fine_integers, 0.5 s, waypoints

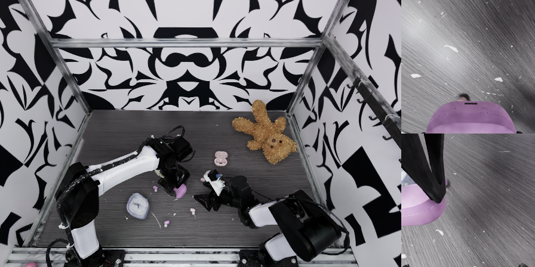R 235 -70 77, 39 84 -37, 83 -50 -26, 73. L 232 18 103, -10 -18 -98, 77 -64 4, 59. Camera -116 -61 891, 62 -1 -78, 0 -100 1
23473,-7015,7706,-19379,-8864,-10911,7339,23187,1771,10324,27211,12764,-2595,5852

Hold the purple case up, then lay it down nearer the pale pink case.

23911,-4812,9024,-17784,-10130,-13376,7366,25263,2154,10601,25931,15080,-3182,5350
